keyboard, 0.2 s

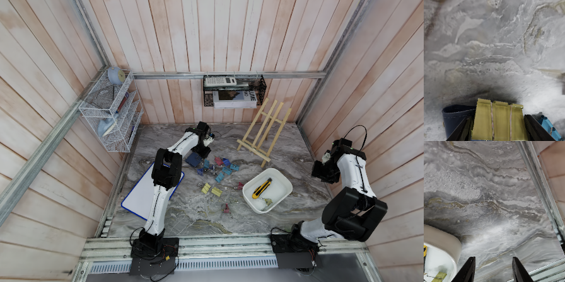R 505 746 383, 7 99 14, 88 0 -48, 43. L -55 855 595, 11 97 21, 78 5 -63, 54. Camera 884, 0 78 63, 100 0 0

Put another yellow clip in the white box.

R> x1 L> a2 r31 s8 k1 x41
